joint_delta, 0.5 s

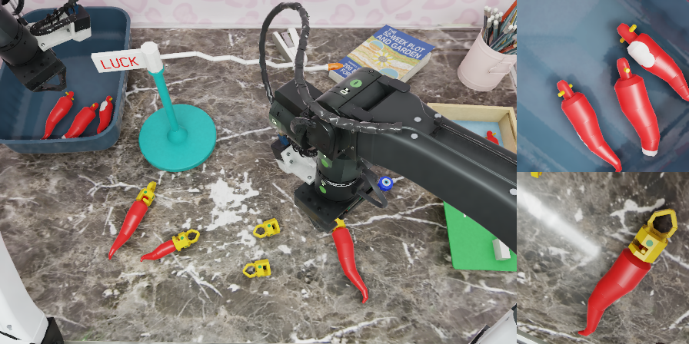R joints 41 102 87 -81 1 -1, 228 -106 131, -9 -7 -99, 68 -74 0, 46. L joints 9 125 122 -73 4 58, 477 375 149, 25 -3 -97, -73 -67 -17, 48. Camera -2 3 716, 46 1 -89, 1 -100 0

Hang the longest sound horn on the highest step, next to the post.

R420449509476463615501 L500500500500500500501
